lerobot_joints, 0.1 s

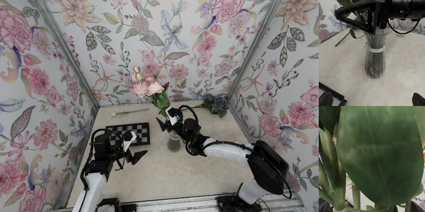R joints 44 95 56 41 9 -10, 387 28 281, 82 57 4, 55 -81 18, 94. L joints 0 53 34 -12 59 27, 250 161 221, 44 -86 -27, -89 -46 1, 95. Camera -78 71 832, 69 -2 -72, -7 -100 -3
{"right_j1.pos": 43.8, "right_j2.pos": 95.5, "right_j3.pos": 55.9, "right_j4.pos": 41.3, "right_j5.pos": 8.5, "right_j6.pos": -10.2, "right_grip.pos": 99, "left_j1.pos": 0.4, "left_j2.pos": 53.5, "left_j3.pos": 34.0, "left_j4.pos": -12.0, "left_j5.pos": 59.1, "left_j6.pos": 27.0, "left_grip.pos": 100}

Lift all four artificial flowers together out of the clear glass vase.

{"right_j1.pos": 43.9, "right_j2.pos": 95.0, "right_j3.pos": 56.0, "right_j4.pos": 43.1, "right_j5.pos": 8.6, "right_j6.pos": -10.7, "right_grip.pos": 100, "left_j1.pos": 0.4, "left_j2.pos": 53.5, "left_j3.pos": 34.0, "left_j4.pos": -12.0, "left_j5.pos": 59.1, "left_j6.pos": 27.0, "left_grip.pos": 100}
